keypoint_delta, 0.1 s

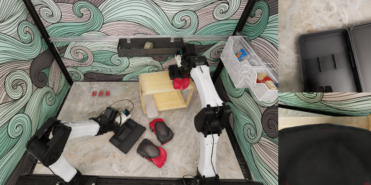R 207 590 652, -10 80 59, 99 1 15, 84. L -122 823 442, 43 81 39, 68 -1 -73, 4. Camera 859, -3 75 66, 100 4 0

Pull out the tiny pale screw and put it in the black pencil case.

R501515509515504498489502493 L503503499493504501500503495
